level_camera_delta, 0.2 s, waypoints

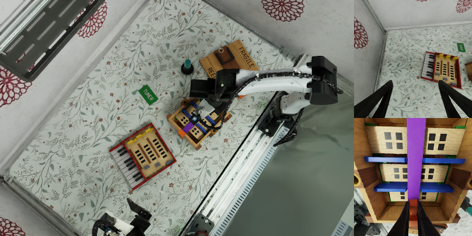R 126 890 216, -5 100 -5, -71 0 71, 13. L -173 757 -151, -57 64 51, 67 1 75, 89. Camera 985, 0 98 19, 100 0 0

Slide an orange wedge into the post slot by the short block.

R503500503500500500487 L500500500500500500501
